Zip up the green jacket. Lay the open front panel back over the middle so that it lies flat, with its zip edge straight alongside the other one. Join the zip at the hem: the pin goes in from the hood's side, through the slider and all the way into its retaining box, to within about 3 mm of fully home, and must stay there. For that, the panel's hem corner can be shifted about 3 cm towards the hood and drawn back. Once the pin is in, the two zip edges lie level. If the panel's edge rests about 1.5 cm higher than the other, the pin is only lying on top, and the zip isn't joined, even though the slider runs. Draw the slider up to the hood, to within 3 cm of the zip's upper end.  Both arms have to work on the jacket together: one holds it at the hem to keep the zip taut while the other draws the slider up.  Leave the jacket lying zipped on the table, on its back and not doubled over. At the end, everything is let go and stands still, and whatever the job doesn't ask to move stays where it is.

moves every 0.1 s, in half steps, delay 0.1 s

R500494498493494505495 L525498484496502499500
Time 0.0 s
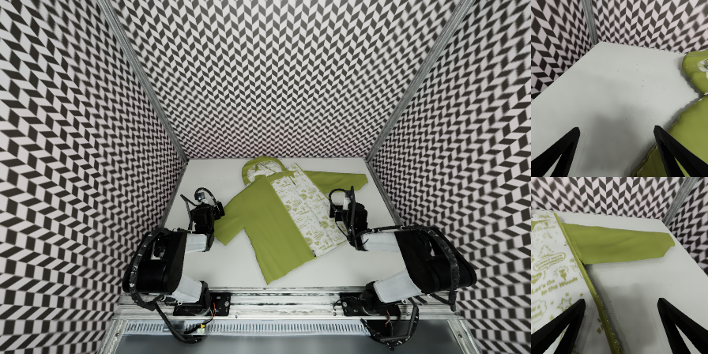C552 R591689358516547587599487489095 L427687356472544585595497532094

R499490494488490510495 L551494467492506499500
R497482493483484515500 L570490452488508500500
R496474501489486514500 L548488460492502501500
R492474501487484514495 L541496457488498500500
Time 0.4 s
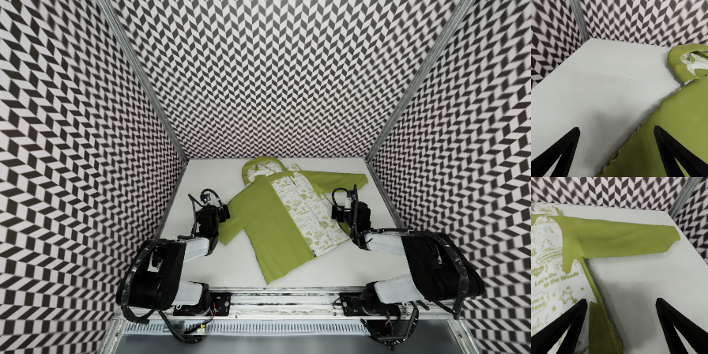C552 R592688356510554583599492493090 L438685352479547586597497525094

R487482495483482515495 L542508449484498501500
R489480492481480517500 L560502440482500501500
R491476496487484514500 L539500452487498502500
R489476494487482516495 L533504453486494501500
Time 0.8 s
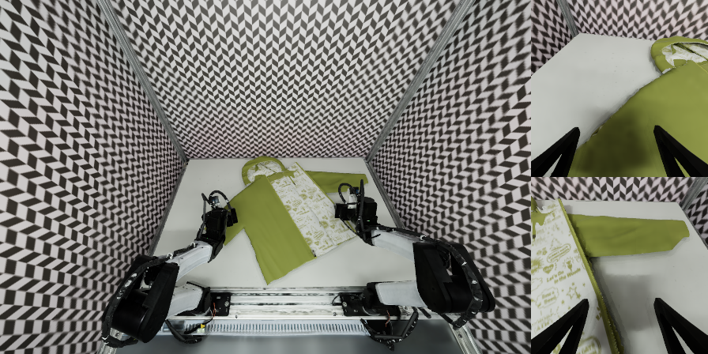C552 R592687356501562579600499499086 L448684345484552584598498521094

R485478491485480517495 L537502452485494503500
R489474492482478519500 L555492447486498501500
R489472496489482514500 L539482465492496501500
R485472493487480514494 L533484465491494502500
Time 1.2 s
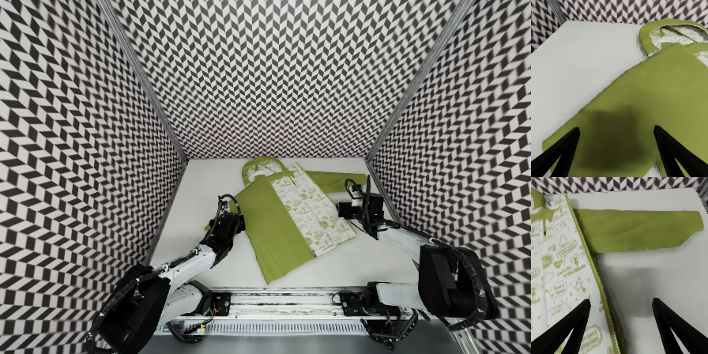C552 R592686355493568573600506505081 L456685339486558580598499518094

R484474489485478516494 L538490458489494504500
R488468490484478519500 L556490449487498504500
R489472492489482516500 L533488463491494502500
R484482487485480517495 L527494462491492502495
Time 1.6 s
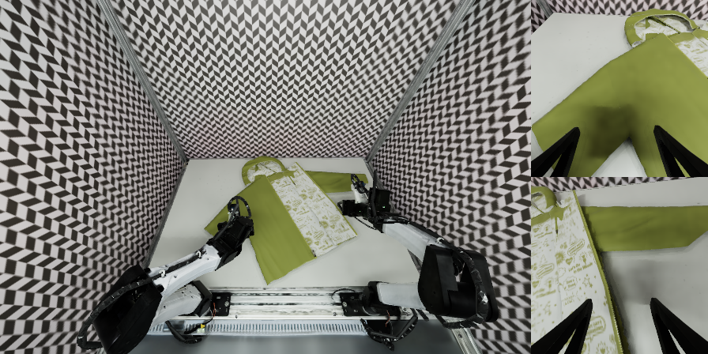C552 R592682354482572567598514511076 L468684332491563577599499513094

R483488483480478519495 L532502457489494506495
R486486485478476520500 L552502449489498506500
R486490487485480517500 L533500463493496505500
R483494483483480517495 L527502464493494505500
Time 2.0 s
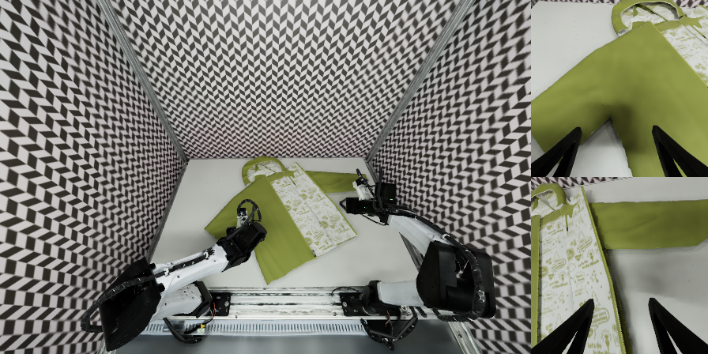C552 R593679354473576559596522517071 L478684325494568573600499510090

R482498478480478519495 L530506461491494506500
R485496483478478522500 L551506455489498506500
R486494485484482519500 L535502466493496507500
R483498481482480519495 L529506465493496507500
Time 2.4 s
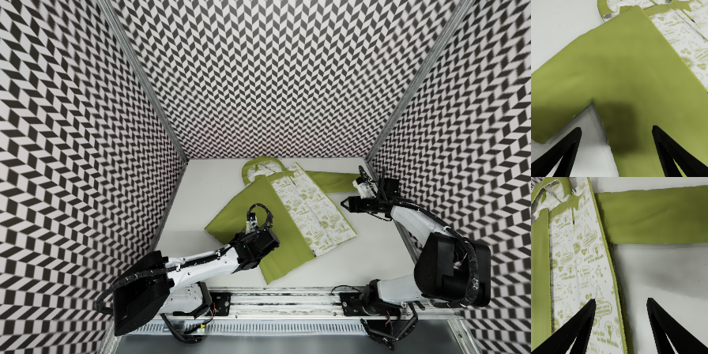C552 R592680353464579550593529521067 L487686319496572569600499508090

R482500476480478521495 L532510461493496507500
R485500481477478524500 L550512452491500506500
R485500481482482521500 L535508466495500507500
R482502476482482521494 L533508465493498507500
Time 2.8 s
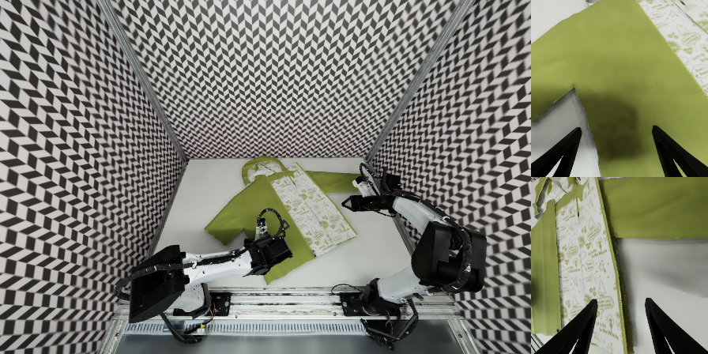C552 R593681352455580540589537525062 L496688313497575566600499505090

R480502474481480523494 L538510460491500506500
R484502477479478527500 L554514451487504506500
R486500479481482523500 L536512460489502506500
R482500474481484523495 L529514463489502506495
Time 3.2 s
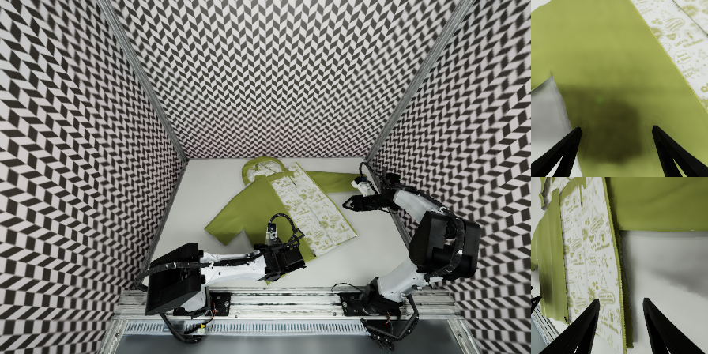C552 R593682351448580531585544528057 L504689308499578563600499503090

R480496474481484523495 L523514466490500508495
R482494478483486523500 L529514463490502508500
R484496479484488521500 L525512466490502508500
R484496477486490520500 L515510472492502509500
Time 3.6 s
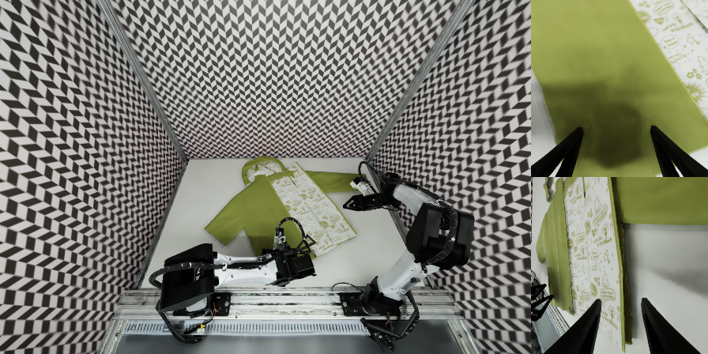C552 R592684350442579522581551530052 L513692303501580559600497501086

R484494477486490520500 L508508477492502509500
R485490481488492518500 L501506482494502509500
R485494481481488523495 L494504487496500509500
R484498477474484528495 L490504490498500510500
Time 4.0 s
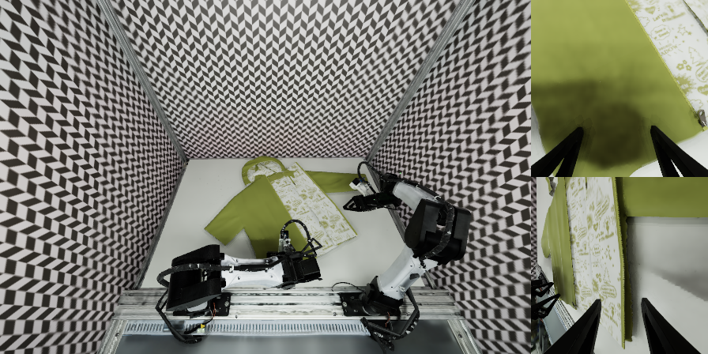C552 R592684349439578516578555532050 L516692301503582557600496501086

R484500475474484528500 L487504492498500510500
R482502466470482531494 L487504494498500510500
R479496459467480535494 L487502494500500510500
R480490466471484533500 L487502495500500510500
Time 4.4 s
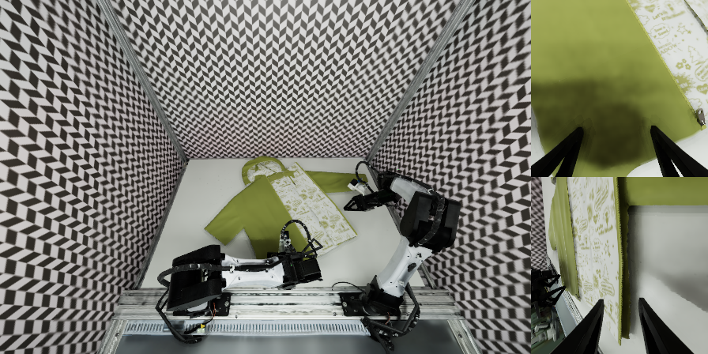C552 R593687349432574502570563532042 L516692300502582557600497501086

R480486466476490528500 L489502496500500510500
R480478466482496521500 L490500498501500508500
R482474474487498518500 L494498501
R483476481489500516500 L496498501
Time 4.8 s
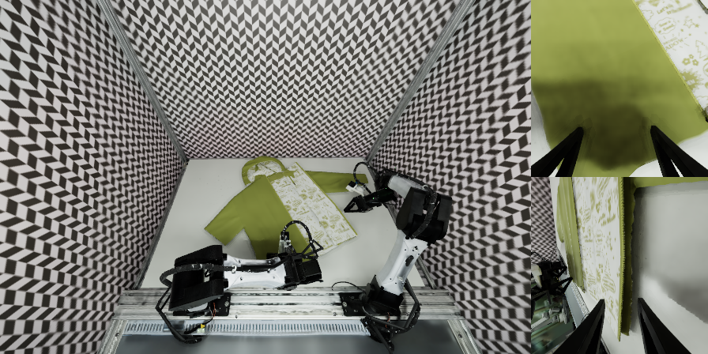C552 R592688347429570494565569532042 L514693299499583556600501501086

R485478483489502516500
R487484483489502514500
R491490484490502510500
R494494489491502506500
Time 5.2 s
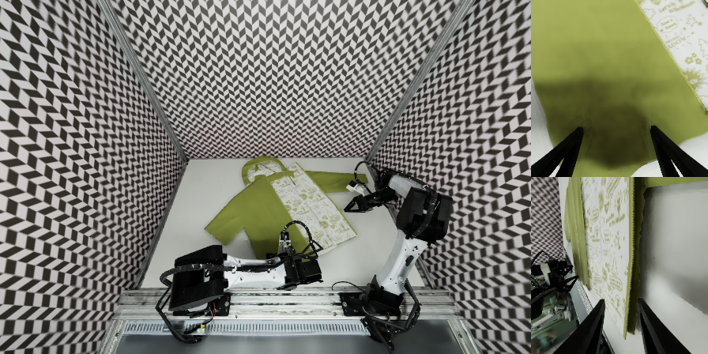C552 R591686346425566493561573530042 L514693299498583556600502501086

R495496493493500503500
R497500495
R500502498
hold
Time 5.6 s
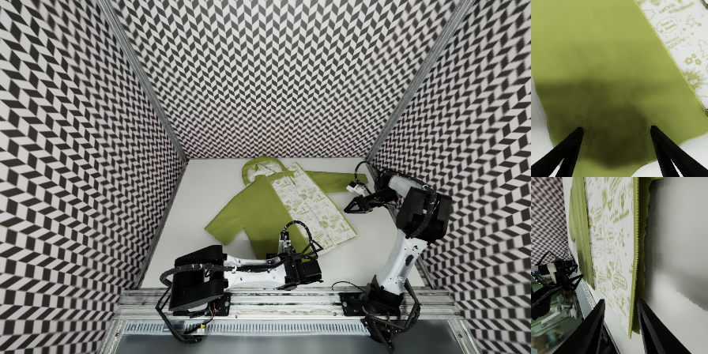C552 R590685345424564491560575528042 L514693300498583556600502501086

hold
R514502490 L516500491
R528502483 L528502483
R535502478 L533502478
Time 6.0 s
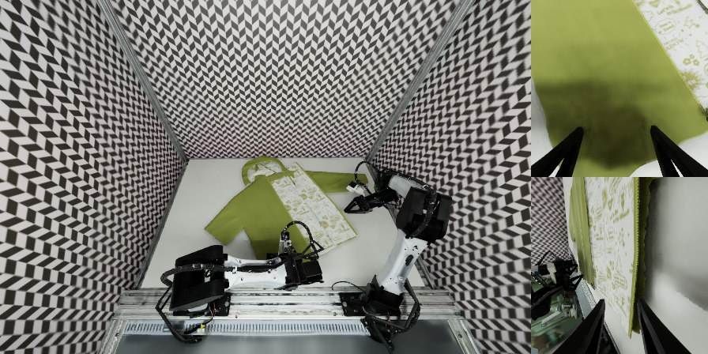C552 R591685345424564492560575528042 L516692299499582557600501500086

R528504481 L517504485
R522506478 L508504489
R517508477499496496500 L505502493
R519508477497496495500 L508502489
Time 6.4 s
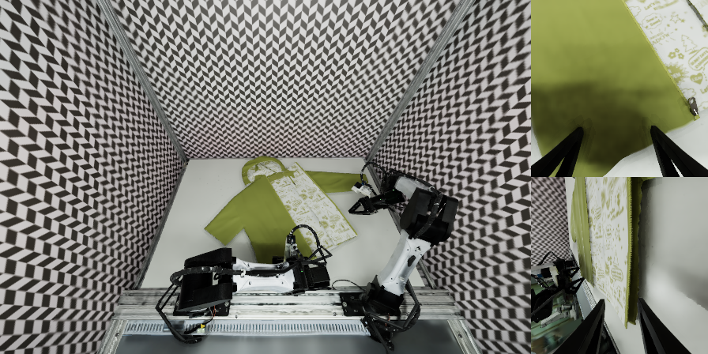C552 R595684344423563494559575529042 L520693296499582557600500500086

R521508475497496495500 L510502490
R521506473497496495500 L506504489
R519506473495494495500 L506504491
R517506475495496495500 L504504491
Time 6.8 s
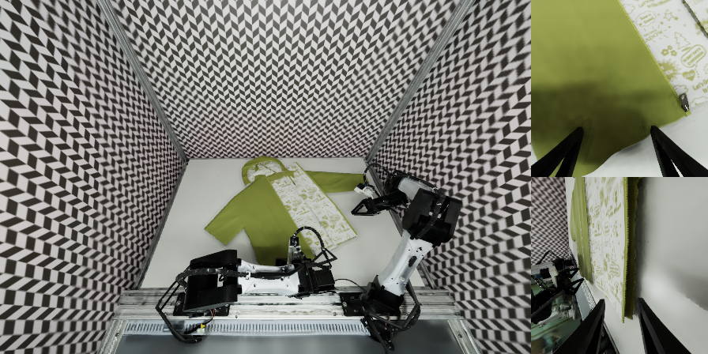C552 R598685342423563495560575529042 L523693294500582557600500500086

R510508477495496495500 L501502494
R506508481495496495500 L496502497
R503508482494494497500 L492502499
R503506482494496497500 L492504501
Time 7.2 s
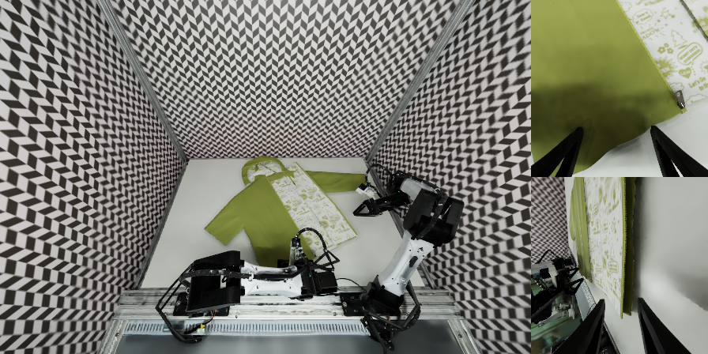C552 R599685341423564495560575529042 L524693294500582557600500501086

R503506482494496497500 L494504499
R503506484494496497500 L494504501
R503506486494496497500 L494504501
R502504490 L496502499
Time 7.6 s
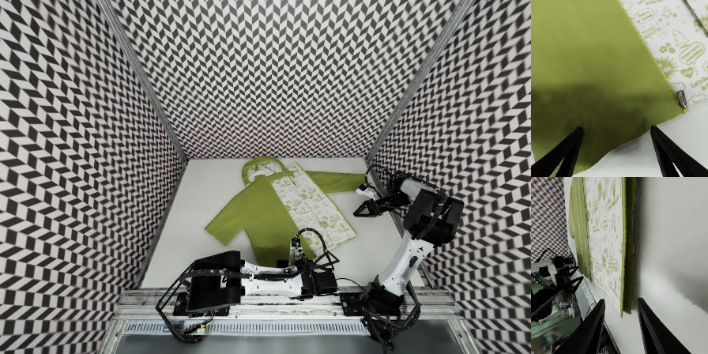C552 R600685340424564493560575529042 L524693294499582557600501501086

R501502492
R501502496
hold
hold
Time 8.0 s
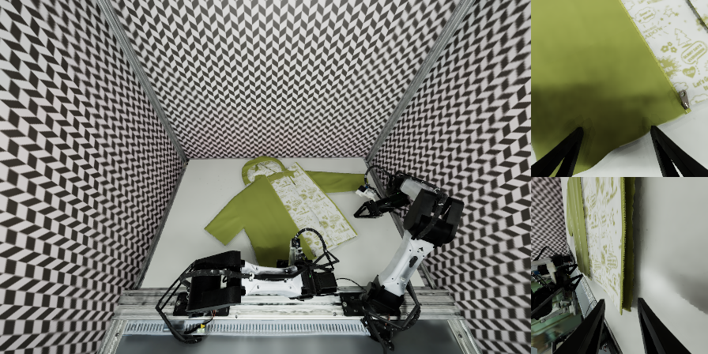C552 R600686339424565491560575528042 L523693294498582557600502501086

hold
L498506498
L495510495
L495512495
L493518493
L492522490
L494522491
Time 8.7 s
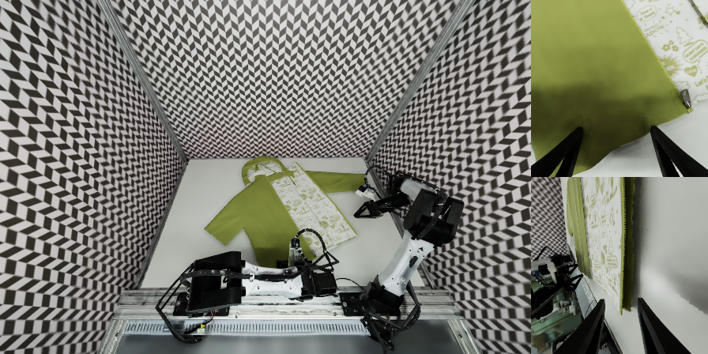C552 R600686339424565491560575528042 L523694293498582558600501501086

L494526491
L492532490
L492534490
L500500500500500500500
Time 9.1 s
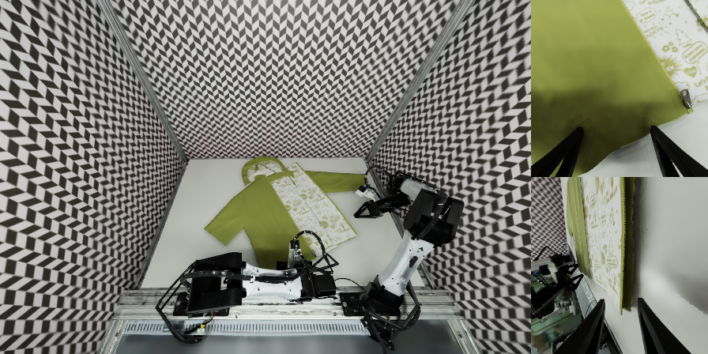C552 R600686339424565491560575528042 L523694293499581559600500502086

L500500500
hold
hold
hold
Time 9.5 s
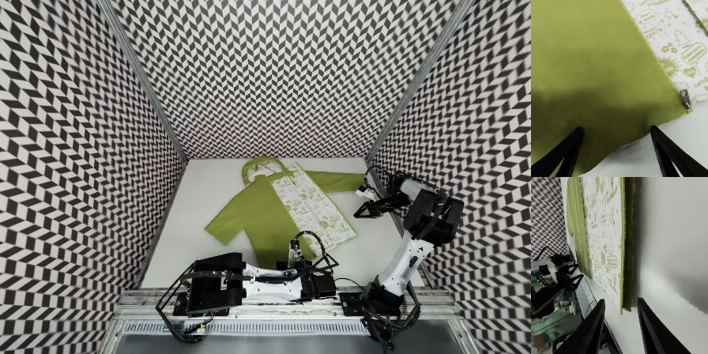C552 R600686339424565491560575528042 L523694293499580559600500502086

hold
L494506499
L490510498
L486512497
L483516495
L478520496
L500500500500500500500
L500500500500500500500
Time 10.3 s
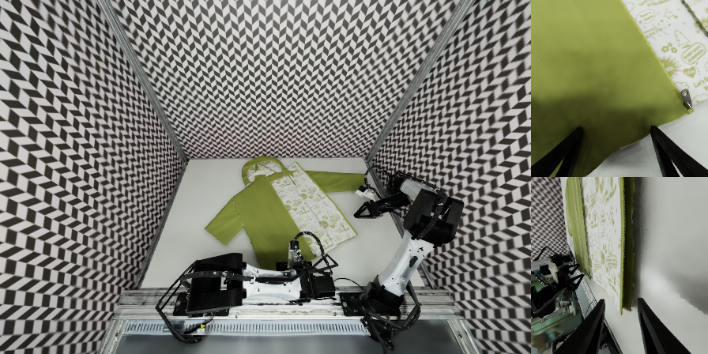C552 R600686339424565491560575528042 L523695293500580560600498502086

L500498500
hold
hold
R479508494 L495508495
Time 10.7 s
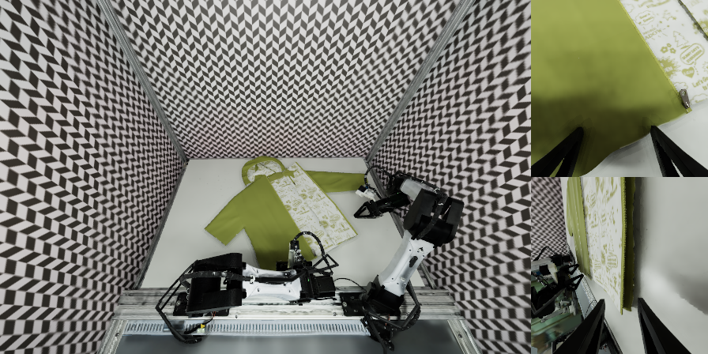C552 R600686339424565491560575528042 L523694293500580560600498502086

R459516488500496500500 L493514493
R450522487 L490520488
R450518497507496497500 L488528486
R460512507511500496500 L488526488
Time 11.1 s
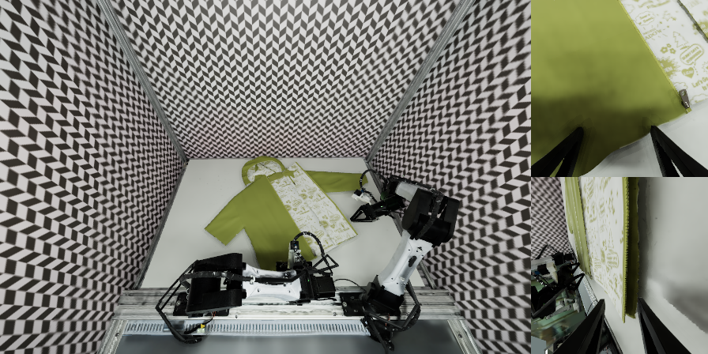C552 R594690335423562486558577526042 L523695293501579561600497502086

R469508513513502494500 L488524488
R475496512513504494500 L488524490495502505500
R476488510511504496500 L488524490495502505500
R477470506511504496495 L488524490495502505500
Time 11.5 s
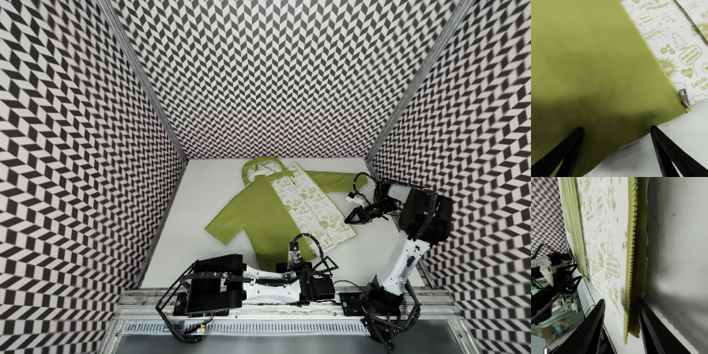C552 R590693335424563486559576527042 L523695293501578562600496503086

R477456504509504498495 L488524490495502505500
R473444501508502499482 L488522488495502505500
R472440497504502501485 L488520490493502507500
R469442492502502502492 L490520490493502507500
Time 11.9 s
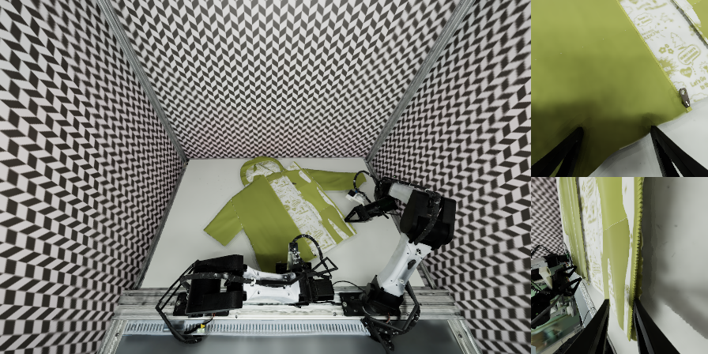C552 R590689336426566490561573531023 L523695293502577563600496503085

R466446488500502502485 L490520490491502506500
R466450488500500500485 L490520490491502506500
R464454483498500500493 L490520490491502506500
R464462483 L492520490491502506500
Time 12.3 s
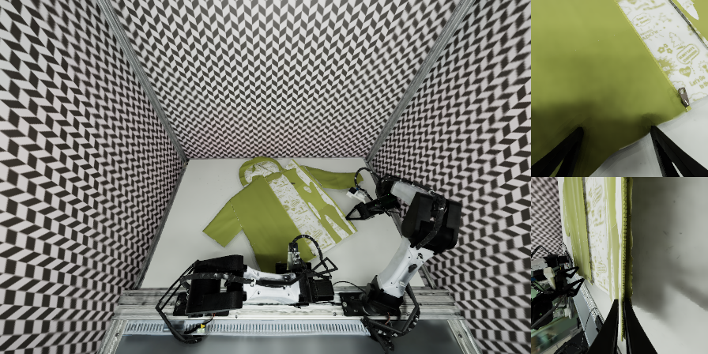C552 R588684337427568492563571532007 L523695293502577563600496503085

R467466482496502499500 L492520490491502506500
R469470480496502499500 L492520490491502506500
R471474482502502490494 L490520490491502506500
R475480483507500483494 L492520490491502506500
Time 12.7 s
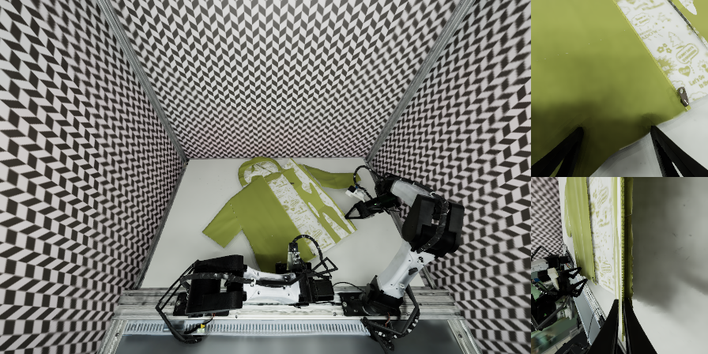C552 R586681336428569493564570532003 L523695293502577563600496503085

R478488486505500485500 L492520490491502506500
R484494489502500488500 L492520490491502504500
R491502492499500494500 L492518490491502504500
R495504493499500494499 L492518490491502504500
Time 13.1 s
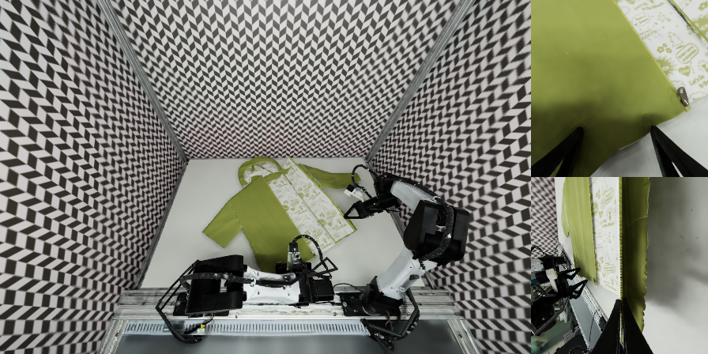C552 R584679335431572495567566535003 L523695293502577563600496503085

R493504493499500494499 L492518490491502506500
R495504493499500494499 L492518490491502506500
R496502491497500493499 L492518490491502504500
R496500489 L492520490491502506500
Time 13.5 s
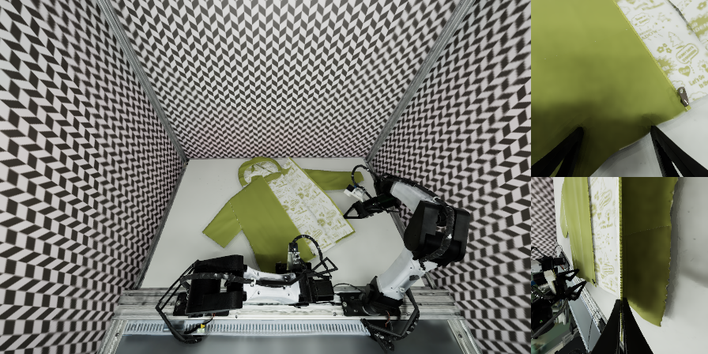C552 R584679335432573497568565535003 L523695293502577563600496503085

R498502489 L492518490491502506500
R499504492 L492518490491502506500
R499504492 L492518490491502506500
R501504492 L490520490491502506500
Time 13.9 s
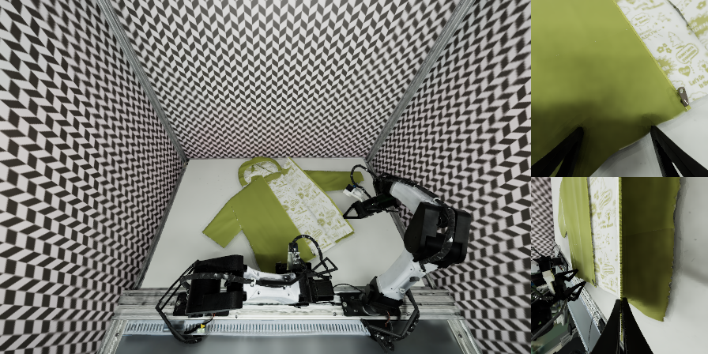C552 R583679335433574497569564535003 L523695293502577563600496503085

R499504492 L492518490491502506500
R499502492 L492520490491502506500
R499500494 L492518490491502506500
L492518490491502504500
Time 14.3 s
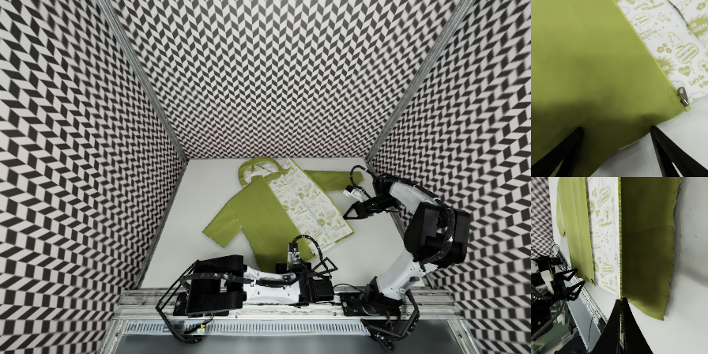C552 R583679335434575496569563535002 L523695293502577563600496503085

L492518490491502506500
L490520490491502506500
L492518490491502506500
L492518490491502506500
R489496506503500496499 L492520490491502506500
R479492514506500489499 L492518490491502506500
R471488523509500483499 L492518490491502506500
R468486531512502480499 L492520490491502506500
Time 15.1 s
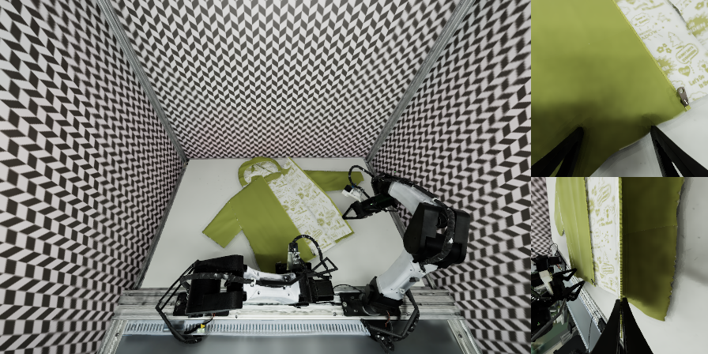C552 R581679335438578495572560536002 L523695293501577563600496503085

R469486537514504480499 L492520490491502504500
R468486541515506483499 L492520490491502504500
R468486539515506484499 L492520488491502504500
R469486535517506487499 L494520489491502504500
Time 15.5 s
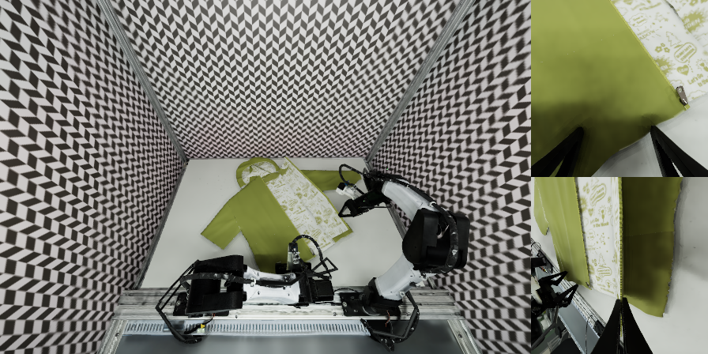C552 R578678337449586498578548540002 L523695293501577564600496503085

R471484527517506487499 L494520489491502504500
R472482519517506487499 L494520489489502504500
R475476516511502484499 L494520489489502504500
R479472512503500482499 L494520489489502504500
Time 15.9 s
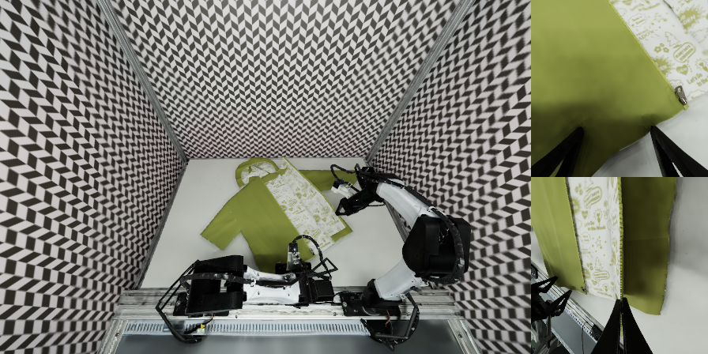C552 R575676338460592502583536543002 L523695293501577564600496503085

R481470513499500482499 L494520489489502504500
R486472510495500483499 L494520489489502504500
R494484513496504489499 L494520489489502504500
R501494518499508496499 L494520489489502504500
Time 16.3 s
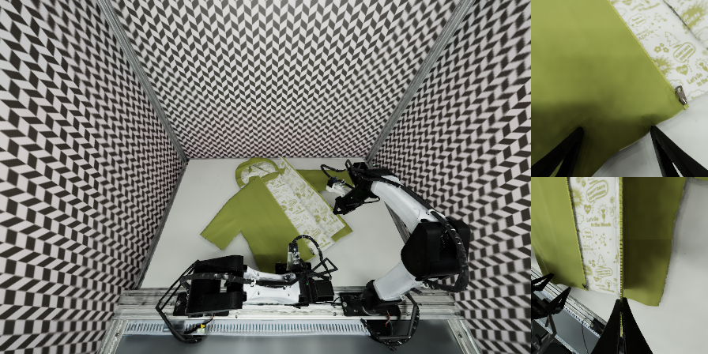C552 R571672337469595498584528547002 L523695293501577564600496503085

R506502521502510498515 L494520489489502504500
R506502521504510501515 L494520489489502504500
R503502525506510503511 L494520489491502504500
R499498538513506505500 L494520491491502504500
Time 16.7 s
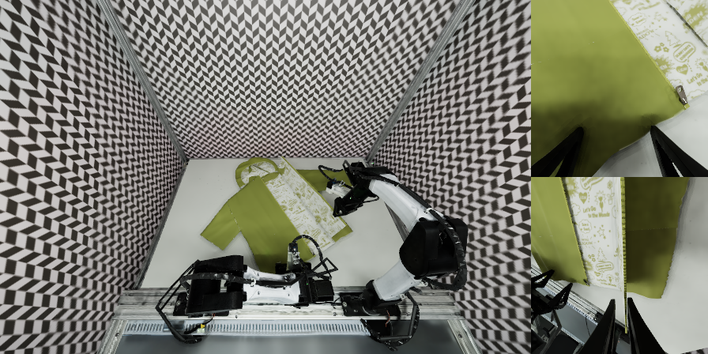C552 R572672334472596493586528543016 L523695293501577564600496503085

R498496542515504505500 L492518490491502504500
R497496540517502505500 L492518490491502504500
R474492522522500500500 L492518490491502504500
R453488501525500495500 L492518490491502504500
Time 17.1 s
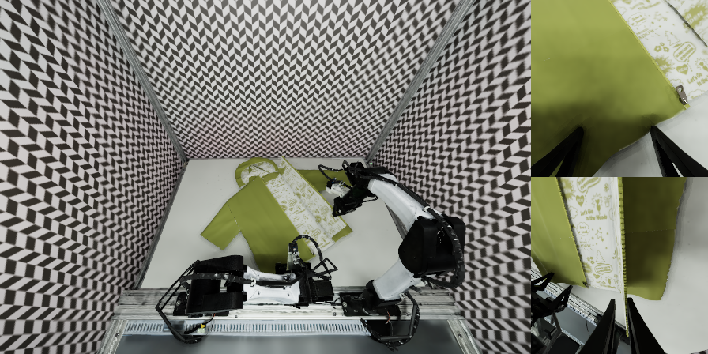C552 R572673337472596496587527542016 L523695293502577564600496503085

R441492481525500488508 L492518490491502504500
R434490473527502485508 L492518490491502504500
R444498484527506485509 L492518490491502504500
R451508491527508485505 L492518490491502504500
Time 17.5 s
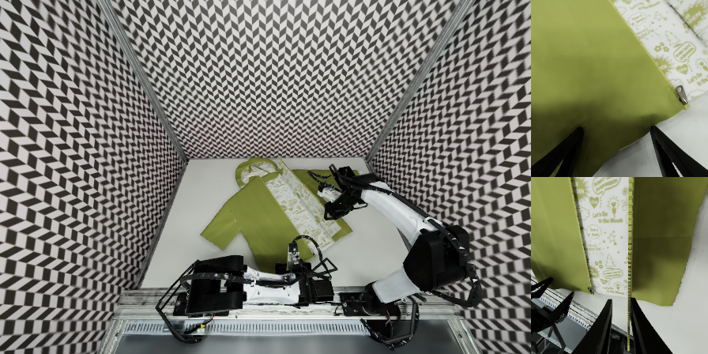C552 R560674331478597503586518547025 L523695293502577564600496503085

R458518496525510488508 L492518490491502506500
R462522499524508490506 L492518490491502506500
R467524502523508496509 L492518490491502504500
R468524506523508498506 L492518490491502504500
